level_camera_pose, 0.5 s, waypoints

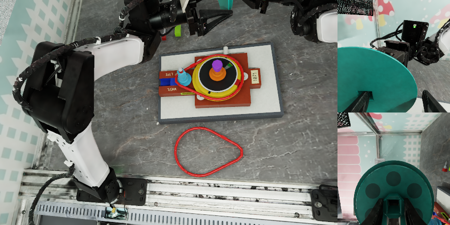R 59 491 480, -94 -4 34, -4 100 0, 30. L 26 490 433, 98 3 19, 19 2 -98, 72. Camera 712, -19 93 32, 98 20 0
R515623370406496534496600500030 L506623358598503519519502402072

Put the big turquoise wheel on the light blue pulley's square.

R515622370406496534496600501000 L501623357598503519519502402071
